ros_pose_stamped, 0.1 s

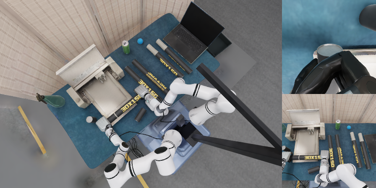R 371 62 68, -7 47 -88, 100 -1 -9, 49, tips -27 92 121, -37 133 139, -36 83 85, -46 84 66, -63 80 59. L 372 386 71, 0 -17 -98, 100 -1 0, 47, tips 7 91 121, 21 131 144, 23 80 81, 36 84 68, 53 80 60. Camera 188 199 1258, 15 -13 -98, -65 -76 0
right_pose: {position: {x: 0.3706, y: 0.0617, z: 0.0675}, orientation: {x: -0.697, y: -0.674, z: -0.140, w: 0.199}}
right_gripper: {position: 0.0485}
right_thumb: {thumb_x: -0.0267, thumb_y: 0.0923, thumb_z: 0.1209}
right_index: {index_x: -0.0374, index_y: 0.1329, index_z: 0.1386}
right_middle: {middle_x: -0.0363, middle_y: 0.0834, middle_z: 0.0847}
right_ring: {ring_x: -0.0463, ring_y: 0.0843, ring_z: 0.0660}
right_little: {little_x: -0.0630, little_y: 0.0801, little_z: 0.0587}
left_pose: {position: {x: 0.3715, y: 0.3864, z: 0.0714}, orientation: {x: 0.710, y: 0.699, z: -0.061, w: 0.062}}
left_gripper: {position: 0.0471}
left_thumb: {thumb_x: 0.0070, thumb_y: 0.0909, thumb_z: 0.1210}
left_index: {index_x: 0.0212, index_y: 0.1306, index_z: 0.1438}
left_middle: {middle_x: 0.0227, middle_y: 0.0800, middle_z: 0.0810}
left_ring: {ring_x: 0.0357, ring_y: 0.0837, ring_z: 0.0676}
left_little: {little_x: 0.0529, little_y: 0.0802, little_z: 0.0604}

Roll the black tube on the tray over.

right_pose: {position: {x: 0.3712, y: 0.0622, z: 0.0682}, orientation: {x: -0.696, y: -0.676, z: -0.141, w: 0.199}}
right_gripper: {position: 0.0234}
right_index: {index_x: -0.0374, index_y: 0.1331, index_z: 0.1386}
left_pose: {position: {x: 0.3713, y: 0.3769, z: 0.0712}, orientation: {x: 0.709, y: 0.699, z: -0.063, w: 0.061}}
left_gripper: {position: 0.0236}
left_thumb: {thumb_x: 0.0071, thumb_y: 0.0905, thumb_z: 0.1215}
left_index: {index_x: 0.0212, index_y: 0.1301, index_z: 0.1437}
